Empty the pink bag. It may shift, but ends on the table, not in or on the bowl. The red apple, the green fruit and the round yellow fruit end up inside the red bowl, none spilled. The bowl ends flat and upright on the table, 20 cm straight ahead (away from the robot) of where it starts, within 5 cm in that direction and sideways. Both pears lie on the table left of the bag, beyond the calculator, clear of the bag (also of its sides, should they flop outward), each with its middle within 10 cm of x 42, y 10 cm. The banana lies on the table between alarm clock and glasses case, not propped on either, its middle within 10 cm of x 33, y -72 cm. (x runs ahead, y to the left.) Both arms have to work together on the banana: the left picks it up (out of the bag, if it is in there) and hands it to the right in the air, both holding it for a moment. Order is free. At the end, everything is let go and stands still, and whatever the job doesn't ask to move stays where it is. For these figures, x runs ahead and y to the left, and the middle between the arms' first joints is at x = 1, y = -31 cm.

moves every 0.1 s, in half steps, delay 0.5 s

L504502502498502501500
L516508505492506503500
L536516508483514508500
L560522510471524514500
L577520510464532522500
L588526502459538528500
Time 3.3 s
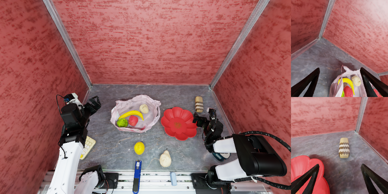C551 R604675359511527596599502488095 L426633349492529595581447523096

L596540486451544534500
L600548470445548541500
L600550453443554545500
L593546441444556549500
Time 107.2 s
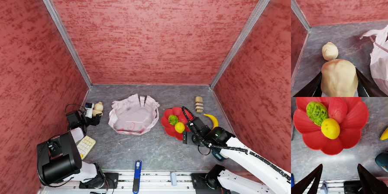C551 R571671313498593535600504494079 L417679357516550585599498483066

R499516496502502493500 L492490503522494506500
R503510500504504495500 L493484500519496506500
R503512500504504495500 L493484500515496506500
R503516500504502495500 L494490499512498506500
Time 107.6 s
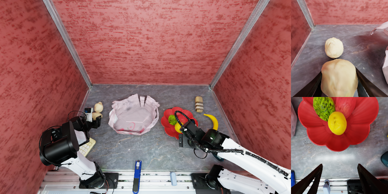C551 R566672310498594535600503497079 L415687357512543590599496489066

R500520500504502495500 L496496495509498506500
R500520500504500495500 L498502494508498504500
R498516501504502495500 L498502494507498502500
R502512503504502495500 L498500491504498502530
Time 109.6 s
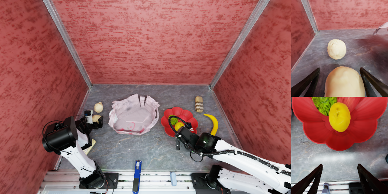C551 R564678308501593537600500497079 L413689358508531595600499491095

R482550536505500506500 L500422500467498499500
R481528554506500508500 L502442496450498500500
R481506562507500510500 L504462489436498498500
R483498558504496509500 L513476478428498497500
R479492553503494508500 L517484470422498496500
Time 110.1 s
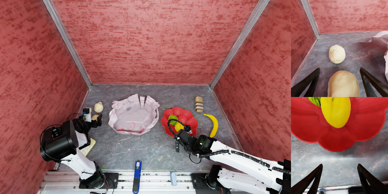C551 R565686306504594534600497497079 L413679359508529595600501491095

R477488552502492509500 L518480464423498497500
R477486562502492509500 L517476460430500500500
R481486572502492509500 L516482458434500499500
R483486585503492508500 L516514458446500498500
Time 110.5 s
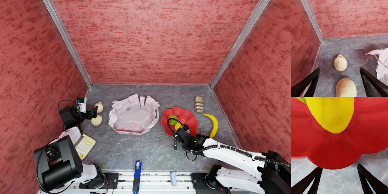C551 R566693312506593535600496494079 L410661362506540591600503492095

R481486592503492508500 L517530460459500498500
R480486594504490509500 L518534464472502499500
R482486596506490508500 L513518478483502500500
R483486595506490508500 L510508487490504503500
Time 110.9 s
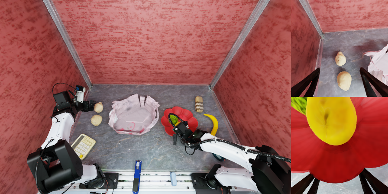C551 R566693318505594535600497494079 L410651363505560580600502493095

R482486596505490506500 L510504493492504503500
R483486598506492508500 L508500497494502502500
R483486598506492508500 L503496500
R486488595503492508500 L498494501
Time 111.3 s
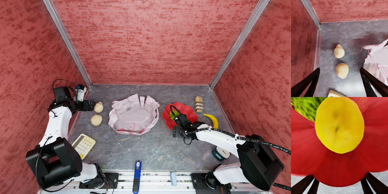C551 R566693330505594534600497493079 L411652359505574567600499494095

R486488595503492508500 L498496501
R488490594503492508500
R490492587502492506500
R491494572501492504500
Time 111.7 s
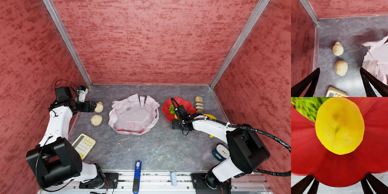C551 R566693344505594534600497493079 L412654358506577563600499493095

R493494558501492504500
R492494543498492504500
R494494539498494504500
R490492507499494506500
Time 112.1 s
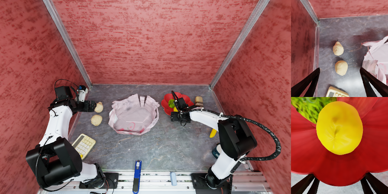C551 R566693359504593535600499493079 L412653358505578563600499493095

R491492474499494506500
R491466457499496506500
R491436457502496506500
R482426479506496508500
